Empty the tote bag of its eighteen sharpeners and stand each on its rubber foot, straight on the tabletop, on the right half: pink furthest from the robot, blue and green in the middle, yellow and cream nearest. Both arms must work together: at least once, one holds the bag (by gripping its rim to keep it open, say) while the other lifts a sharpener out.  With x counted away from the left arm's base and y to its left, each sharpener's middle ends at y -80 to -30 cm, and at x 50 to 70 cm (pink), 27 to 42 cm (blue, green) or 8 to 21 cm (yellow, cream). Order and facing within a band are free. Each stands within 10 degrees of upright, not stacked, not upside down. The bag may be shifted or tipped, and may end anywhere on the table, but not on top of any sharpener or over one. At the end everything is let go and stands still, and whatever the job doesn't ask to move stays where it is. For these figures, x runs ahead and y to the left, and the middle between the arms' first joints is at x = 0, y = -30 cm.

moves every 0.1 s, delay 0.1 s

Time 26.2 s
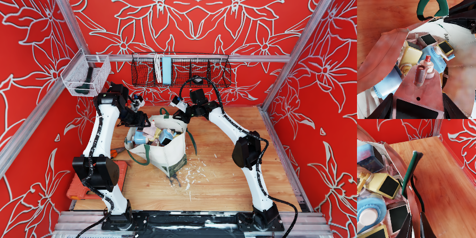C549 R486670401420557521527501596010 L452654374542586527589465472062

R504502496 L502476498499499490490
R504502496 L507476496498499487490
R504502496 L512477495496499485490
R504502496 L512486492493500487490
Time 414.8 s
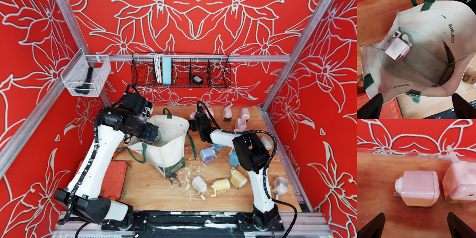C549 R523699420491552585599500511084 L458646356515589543595500468092

R500503500
R500503500
R500503500
R500503500
R500503500
R500503500
R500503500
R500503500
R500503499
R500503499
R500503500 L490504509499500502468
R500503500 L480508519498500505468
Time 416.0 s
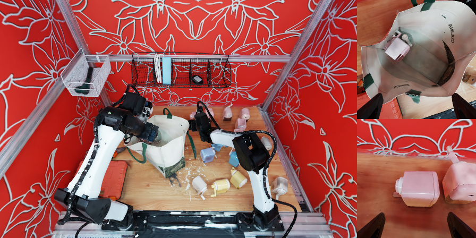C549 R523699420491551585599500511083 L458646356514589543595500468084

R500503500 L471511526498502508483
R499503500 L469511529499505509500
R500503500 L468508528500507510500
R500503500 L479502520501507507500
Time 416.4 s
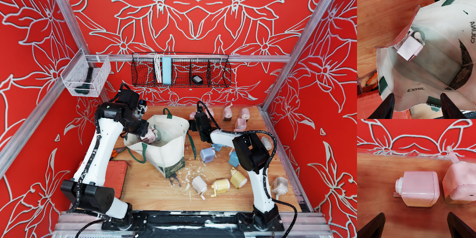C549 R523699420491551585599500511083 L448651363507592539595505470060

R500502500 L480501520502508507500
L476503522502509507500
L469506526501508508500
L472511527501508507500
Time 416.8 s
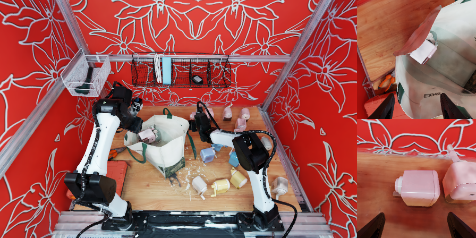C549 R523700420491552585599500511083 L440653370503592539593511466060

L480516525501508506500
L490518519501507504500
L496522515501505502500
L500526512500504501500
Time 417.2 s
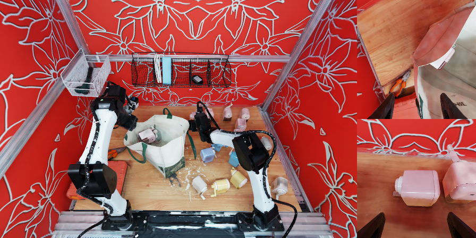C549 R523700420491552585599500511083 L433658376500592540591516462060

L500528512
L500523512
L500520511
L501513509
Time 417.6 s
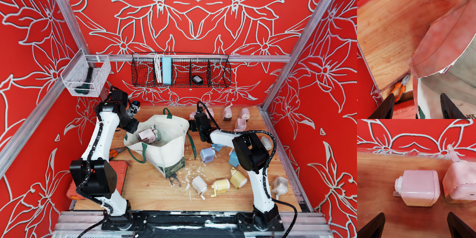C549 R523700420491552585599500511083 L432665379499592539590517461060

L501508506
L502504504500501500460
L502504502499501499460
L502505501499501499460
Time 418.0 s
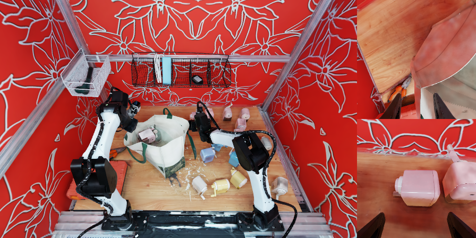C549 R523700420491552585599500511083 L432667380499591540590518461032

L502505501499501499479
L502504500499501499492
L503504499
L503504499
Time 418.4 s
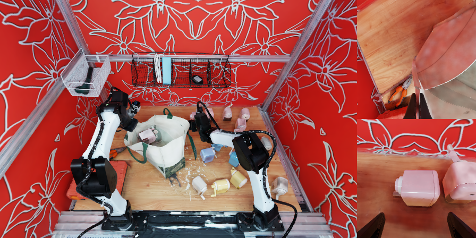C549 R523700420491552585599500511083 L432667381499591541590518461004

L502504499
L501504494499496499497
L500504488499491499497
L498502479499483499497
L495497471499476500497
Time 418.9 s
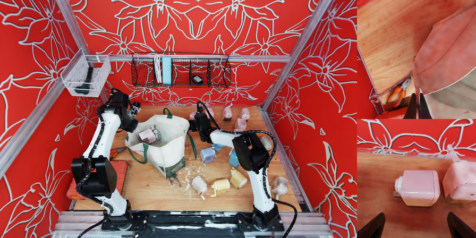C549 R523700420491552585599500511083 L432669380499592540591517463004

L495494465499472501497
L496496461498469501497
L496498462497471501497
L498498464497474501497
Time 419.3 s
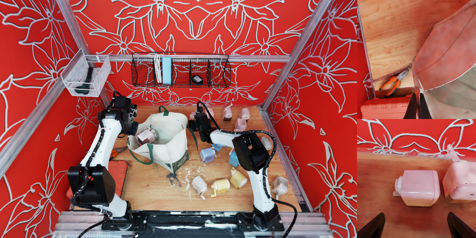C549 R523700420491552585599500511083 L431668374490591541597517485004

L498499472496482501497
L498499477496488501497
L498499482496493500540
L498499483496496501540
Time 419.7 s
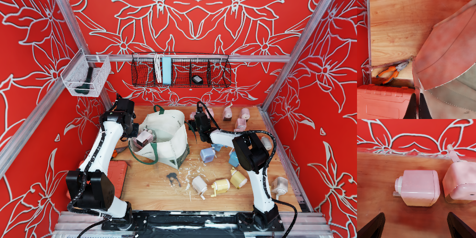C549 R523700420491552585599500511083 L431668370484591539599517501010

L498498485497497501533
L498495490499497502508
L498493493501498502500
L497493496502498502500
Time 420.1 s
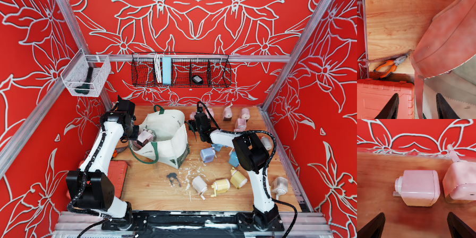C549 R523700420491552585599500511083 L432670367484593534599516502049

L496494499502499501500
L497497501
L500492499
L502484497
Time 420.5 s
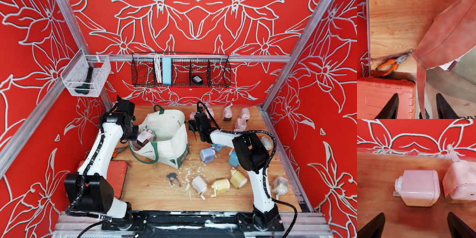C549 R523700420491552585599500511083 L431668365483592535599517503049

L504472495
L507462494
L514463492502503498540
L521470489500506497540
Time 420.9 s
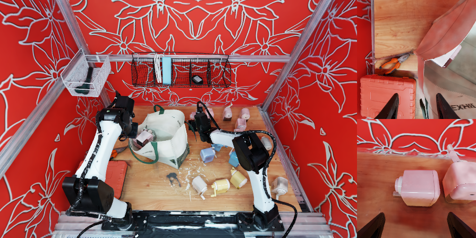C549 R523700420491552585599500511083 L433659364483591537599517503058

L531479488500511494524
L538483488501515492500
L533488491502513492500
L532486492503514491500
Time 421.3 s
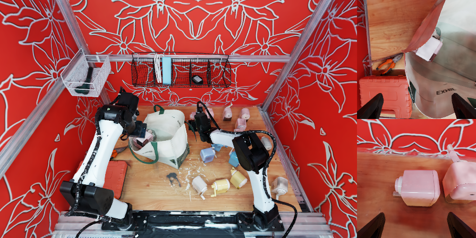C549 R523700420491552585599500511083 L441653361490591539599513494091

L529485494503513491500
L529485495503514492500
L526486496504513493500
L520489497503510494500
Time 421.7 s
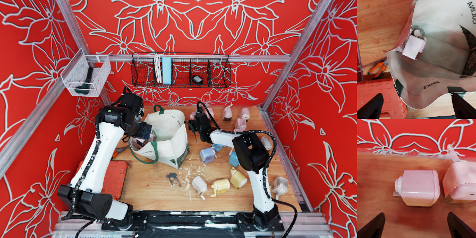C549 R523700420491552585599500511083 L449650358500591541598507484091

L517490498503509495500
L515491498503508495500
L515490499503509495500
L515490498503509496500
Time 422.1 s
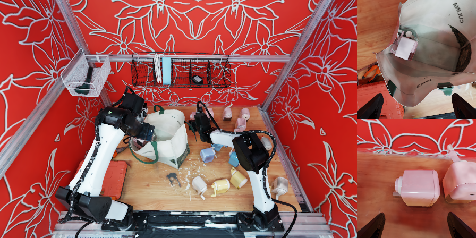C549 R523700420491552585599500511083 L453649357505591542598504478091

L515490499503508496500
L515490499503508496500
L513490499503507496500
L510490500503506496500
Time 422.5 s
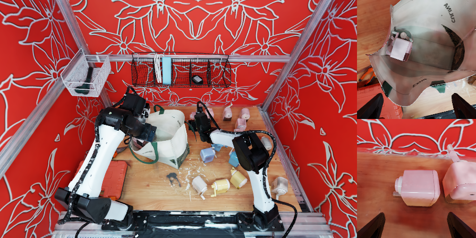C549 R523700420491552585599500511083 L455648356509590542597502474091

L508491501503505497500
L506492502503505497500
L506492502503505498500
L506492502503504498500
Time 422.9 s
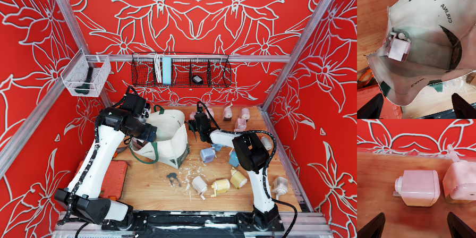C549 R523700420491552585599500511083 L456648355511590542596501473091

L506493502503504498500
L505494502502503498500
L504496502502503498500
L503497502
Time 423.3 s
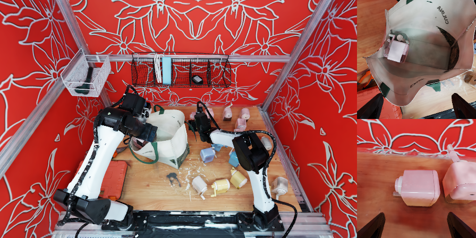C549 R523700420491552585599500511083 L457647355513589543595501470091

L501499502
L500499502
L500499502
L499500502
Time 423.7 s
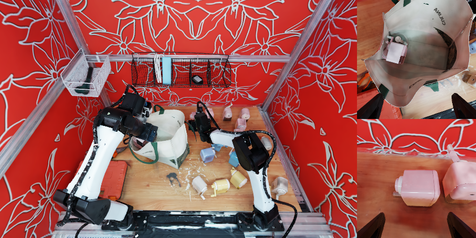C549 R523700420491552585599500511083 L458646355515589543595500468091

hold
hold
hold
hold
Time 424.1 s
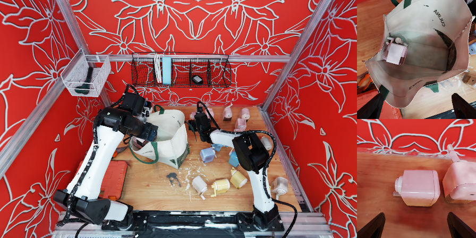C549 R523700420491552585599500511083 L458646356515588544595500468091

hold
L497506508499503505500
L495510515499506509500
L492511525500510514500
L489511533501513518500
L486503535503516520500
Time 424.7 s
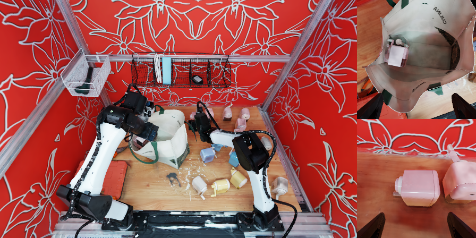C549 R523700420491552585599500511083 L458648359512590543592506462091

L485495532505518521500
L486487527507519521500
L486484523507519521500
L487483520506519521500
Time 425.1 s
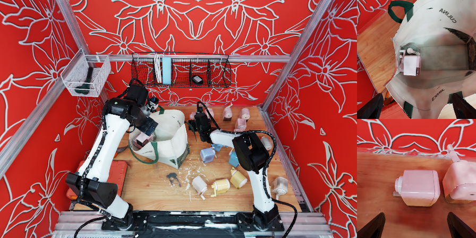C549 R523700420491552585599500511083 L455645368504588547581524447091

L488484518505519522500
L488488514503518523500
L488490510501518524500
L490494508499518524500
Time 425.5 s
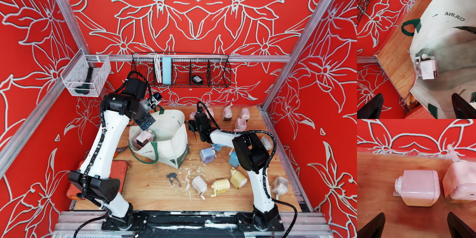C549 R523700420491552585599500511083 L453638374499583556564543437091

L491496508498518524500
L493502507495518524500
L495505506494518525500
L497511506492518524500
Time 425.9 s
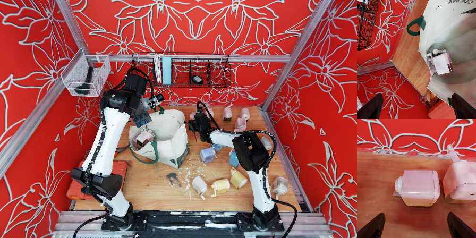C549 R523700420491552585599500511083 L451634377492581559542556429091

L498515506490518524500
L498520507489517524500
L499523507488517524500
L499528506486517523500
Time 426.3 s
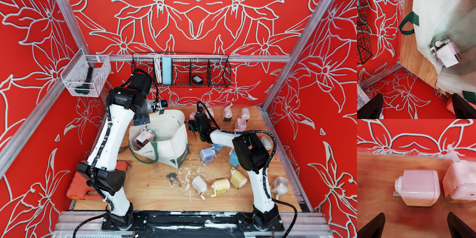C549 R523700420491552585599500511083 L451637379485581556516558420091

L499532505484516523500
L499538505482515522500
L500542503481515522500
L499545501480515521500
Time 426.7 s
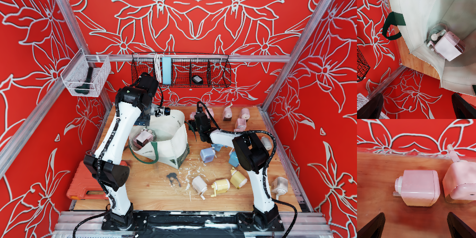C549 R523700420491552585599500511083 L452643382478583551492550414091

L499547500479515521500
L499548499479515520500
L498549498479514520500
L498549496479514519500
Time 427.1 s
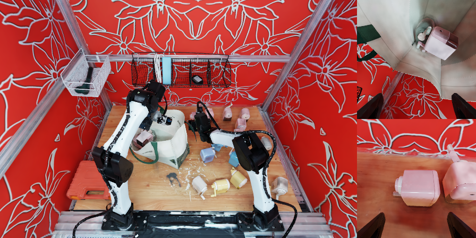C549 R523700420491552585599500511083 L452655382470587540472532410091

L497545497480513518500
L497535497485509514500
L497531496486508512500
L496528495487507511500
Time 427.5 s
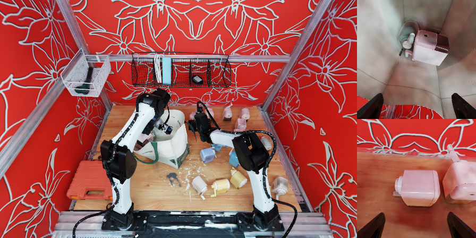C549 R523700420491552585599500511083 L452666382463588531458514410091

L496528494487506510500
L496527494488506510500
L497523494490504508500
L497520494490504508500
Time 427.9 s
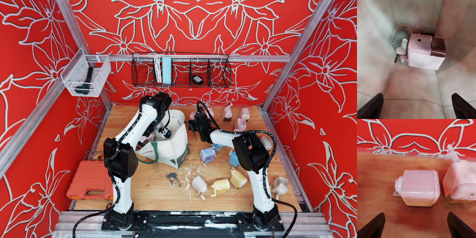C549 R523700420491552585599500511083 L452671381460588527453505412091

L497519494491503507500
L496521494490503508500
L496521493489503508500
L496521493489503508500
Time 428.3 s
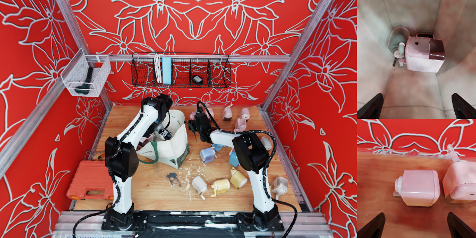C549 R523700420491552585599500511083 L452673381458587525450501413091

L496519492490503507500
L496515492492502507500
L496513492493501506500
L497511493493501506500
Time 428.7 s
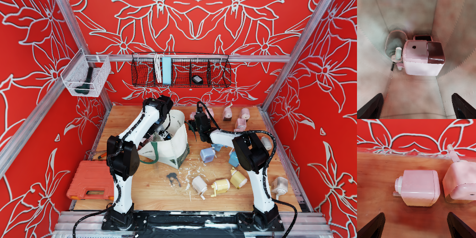C549 R523700420491552585599500511083 L452676381457587523448497414091

L497511493493501505500
L496511493493500505500
L497509494494500504500
L497506494496500503500
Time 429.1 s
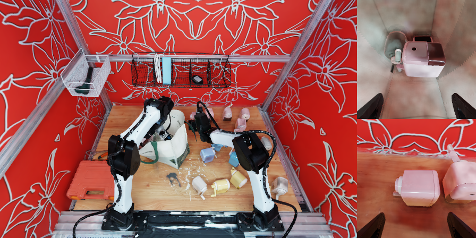C549 R523700420491552585599500511083 L452677381455587522448495415091

L497502495497500502500
L498500496
L499499498
hold
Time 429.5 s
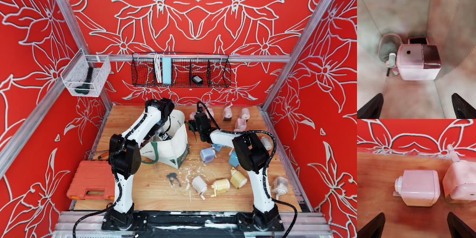C549 R523700420491552585599500511083 L451679380453586519448490415091

hold
hold
L497505502504499498500
L494510502507497496500
L490517504508497496500
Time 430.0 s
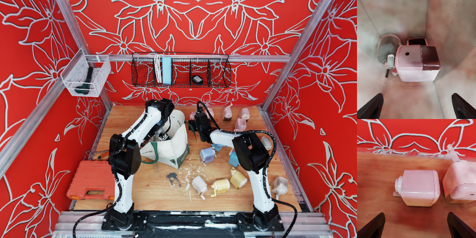C549 R523700420491552585599500511083 L451681379453586518448489415091

L489515510511497495500
L487513516511497494500
L489512517510498495500
L493507516508500496500
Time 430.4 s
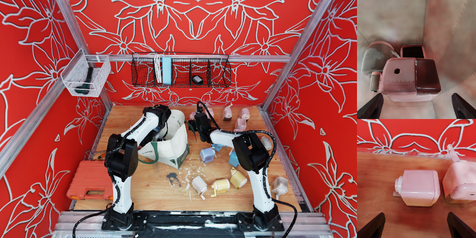C549 R523700420491552585599500511083 L447690378453586518450491414091

L496505513507501496500
L496503512506501496500
L495503510506500496500
L496502509505500497500
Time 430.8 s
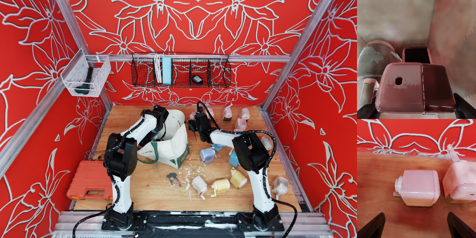C549 R523700420491552585599500511083 L444694380453586520450493414091

L498500508505500497500
L499500507504500497500
L497502506503500497500
L496503506503500497500
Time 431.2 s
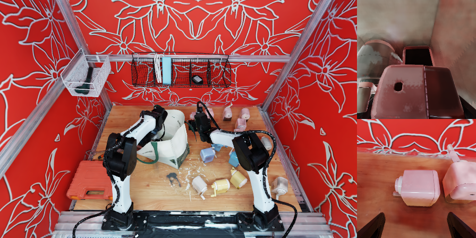C549 R523700420491552585599500511083 L444695381453586521450494413091

L496504505503500497500
L498502505503500497500
L500500504502501497500
L500498504502501497500
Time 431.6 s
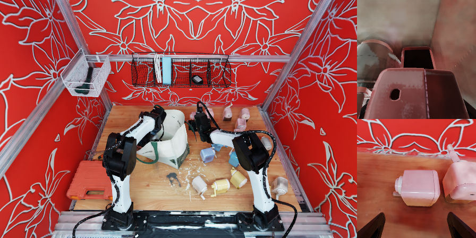C549 R523700420491552585599500511083 L442697382453586521450495413091

L500497504502500497500
L500498504502500497500
L500498503502500497500
L500497503502500497500
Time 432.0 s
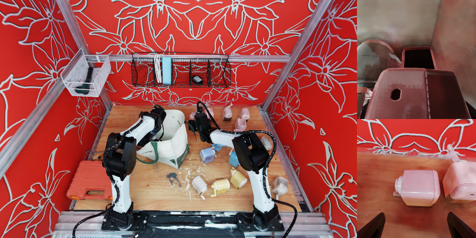C549 R523700420491552585599500511083 L442697382454586522450495414091

L501497502
L501497501
L501496501
L501496501
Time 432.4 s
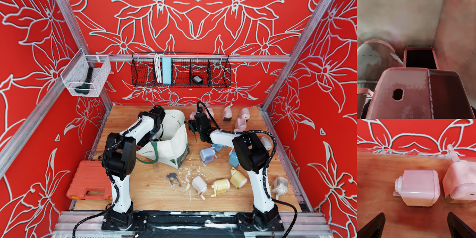C549 R523700420491552585599500511083 L442697382456587522450496413091

L500497500
hold
hold
hold
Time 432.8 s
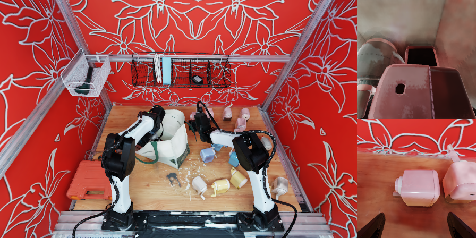C549 R523700420491552585599500511083 L443696383456587523450498414091

hold
hold
L500501500500500501460
L500501500500500501460
L500501500500500501460
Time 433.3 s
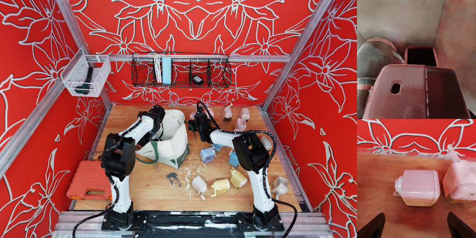C549 R523700420491552585599500511083 L443696383456587523450498414078

L500500500500500501460
L500500500500500501460
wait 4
R508496498498498503508 L504495497
R516492496497496505508 L509489495
